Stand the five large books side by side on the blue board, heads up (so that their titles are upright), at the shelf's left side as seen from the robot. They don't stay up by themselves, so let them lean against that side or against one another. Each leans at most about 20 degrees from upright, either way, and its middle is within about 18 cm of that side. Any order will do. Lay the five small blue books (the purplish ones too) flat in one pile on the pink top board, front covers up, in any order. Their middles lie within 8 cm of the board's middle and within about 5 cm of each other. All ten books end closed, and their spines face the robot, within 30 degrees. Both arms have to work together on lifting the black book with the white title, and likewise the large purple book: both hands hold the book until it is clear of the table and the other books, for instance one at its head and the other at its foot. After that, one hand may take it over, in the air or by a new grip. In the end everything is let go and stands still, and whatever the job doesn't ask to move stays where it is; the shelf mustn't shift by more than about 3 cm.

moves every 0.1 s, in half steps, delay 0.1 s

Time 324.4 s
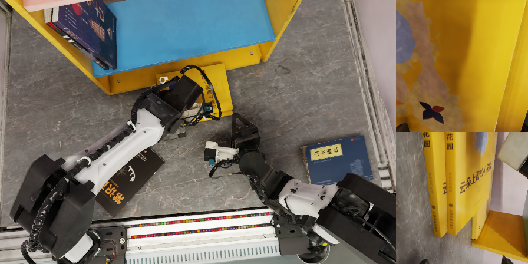C580 R527678289473537589492407536059 L481685297492594532518533407090

L489506529
L488504533
L488504533
L488502531506496497500
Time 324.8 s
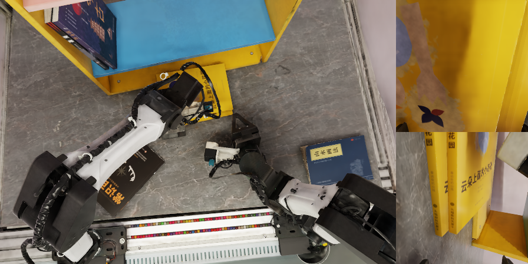C580 R527678288473538589491407537059 L481686297492595529517530406090

L488502531508494498500
L488502531508494498500
L488502531510494498500
L488502531510494498500
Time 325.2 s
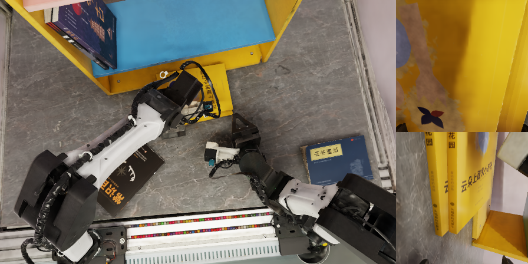C580 R527678288473538589491407537059 L481686297493596528517529406090

L488502531510494498500
L489500529510496500500
L489500529511496502500
L489500529511496502500
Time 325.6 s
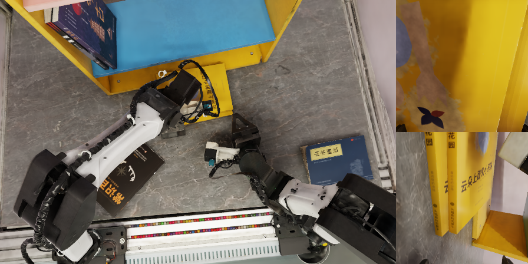C580 R527678288473538589491407537059 L480686297493596527517528406090

L489500529511496502500
L489500529511496502500
L489500529511496502500
L489500529511496502500
L489500529511496502500
L489500529511496502500
L489500529511496502500
L490490531511496502500
L488482535511496502500
L488476535511496502500
L488470535513496502500
L488466535513496502500
L488460535513496502500
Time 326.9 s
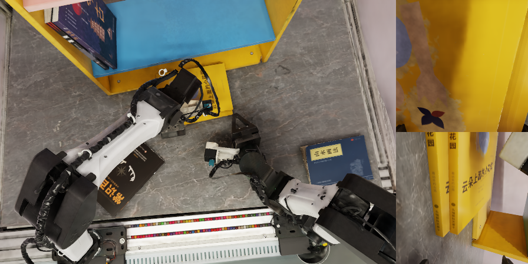C580 R527678288473538589491407537059 L480686297493596526517527405090

L488456535515496501500
L488454535515496501500
L488454535515496501500
L488452535516496501500
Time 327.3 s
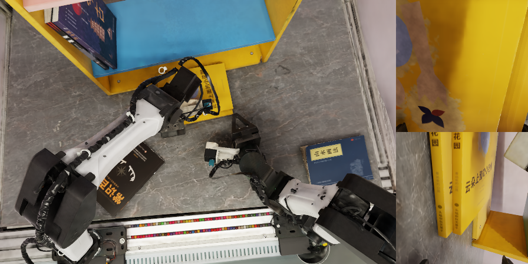C580 R527678288473538589491407537059 L480685297493597525517526405090

L488452535516496501500
L488454535516496501500
L488454535516496501500
L490456534516496501500
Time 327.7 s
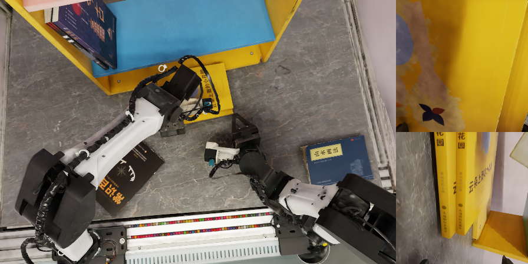C580 R527678288473538589491407537059 L480684297493597524517525405090

L488458535516496501500
L490458534518496500500
L490462533518496500500
L490464533518496500500
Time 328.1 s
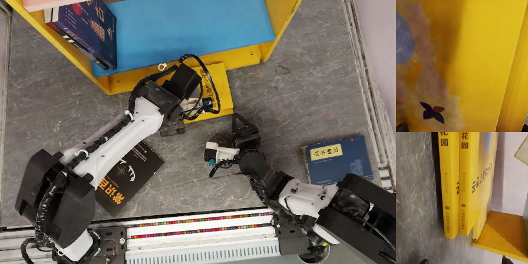C580 R527678288473538589491407537059 L480683298493597524517525405090

L490464533518496500500
L490464533516496501500
L490464533516496501500
L490464533516496501500
L490466533518496500500
L490466533518496500500
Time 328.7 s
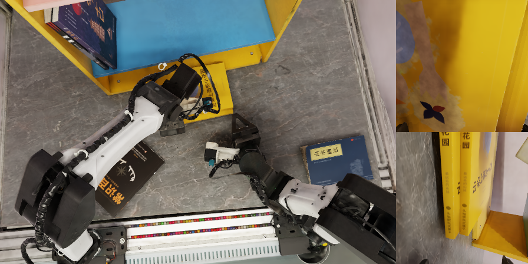C580 R527678288473538589491407537059 L480683298493597524517525405090

L492466532518496500500
L490466533518496500500
L490466533518496500500
L490466533518496500500
L492466532518496500500
L500500500500500500500
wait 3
R486508513
R470516526
R470516526
R465506531
R468498533
R473496530
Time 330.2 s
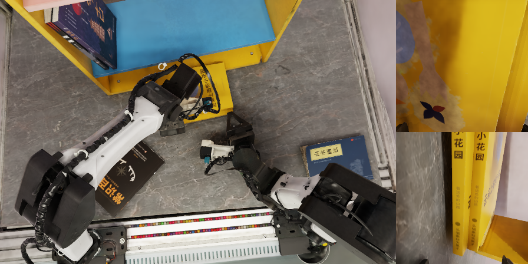C580 R523681291473539588490408538059 L480683298493597524517525405090

R479498529
R485498529
R489498527
R491500528
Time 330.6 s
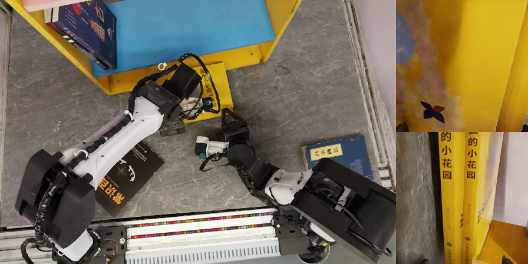C580 R521681293472538588490408537059 L480683298493597524517525405090

R491502526
R491502528
R492500530
R493500526
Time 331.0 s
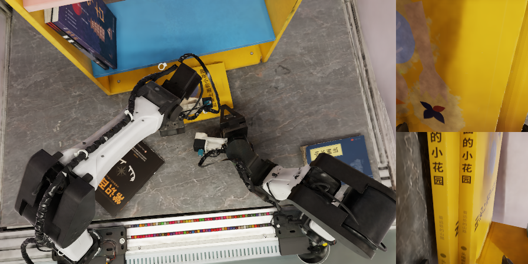C580 R520681296472538588490408537059 L480683298493597524517525405090

R493500526
R492502524
R496504521
R497504517
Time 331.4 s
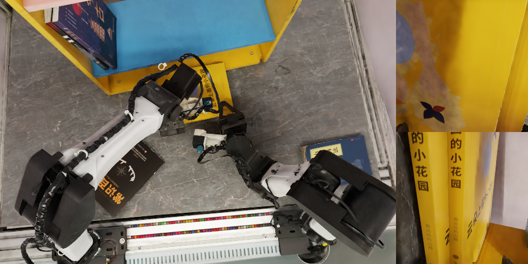C580 R519680298472537588491407536059 L480683298493597524517525405090

R498506513
R498506513
R498506513
R498506513
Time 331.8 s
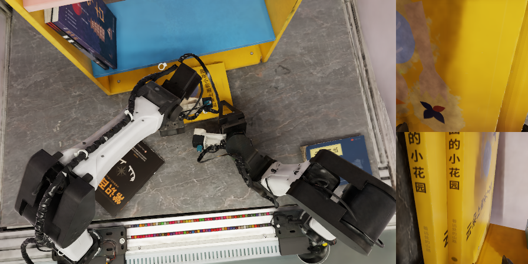C580 R519681298472537588491407536059 L480683298493597524517525405090

R500504510
R499502506
hold
hold
